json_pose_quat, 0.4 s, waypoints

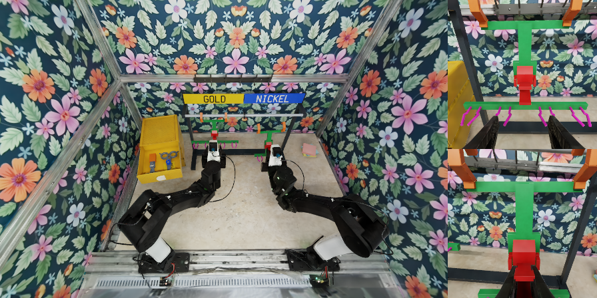R 401 -149 239, 100 4 5, 4 -100 7, 16. L 413 104 246, 100 1 -1, 1 -100 -2, 50. Camera -117 68 886, 63 -1 -77, -1 -100 0
{"right": {"position": [0.401, -0.149, 0.239], "rotation": [0.010, 0.689, 0.037, 0.724], "gripper": 0.016}, "left": {"position": [0.413, 0.104, 0.246], "rotation": [0.012, -0.711, 0.004, -0.703], "gripper": 0.050}}

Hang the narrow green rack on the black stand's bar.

{"right": {"position": [0.402, -0.151, 0.277], "rotation": [-0.004, 0.649, 0.008, 0.761], "gripper": 0.001}, "left": {"rotation": [0.012, -0.712, 0.004, -0.702], "gripper": 0.051}}
